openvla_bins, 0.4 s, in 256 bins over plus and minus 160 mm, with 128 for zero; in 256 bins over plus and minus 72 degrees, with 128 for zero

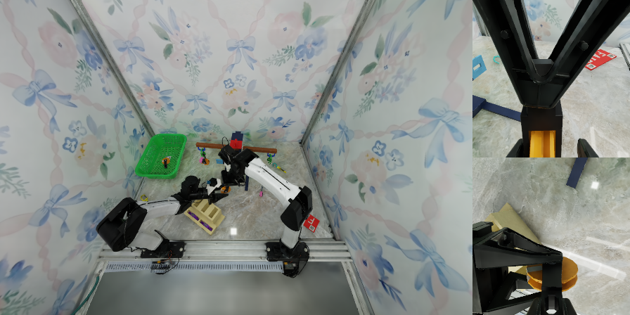R -40 131 764, -30 53 79, 93 -1 37, 16. L -58 176 804, 95 -2 31, 22 76 -61, 41. Camera 898, 0 -63 -78

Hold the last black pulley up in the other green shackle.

128 128 128 128 128 128 0 128 128 129 128 128 128 115
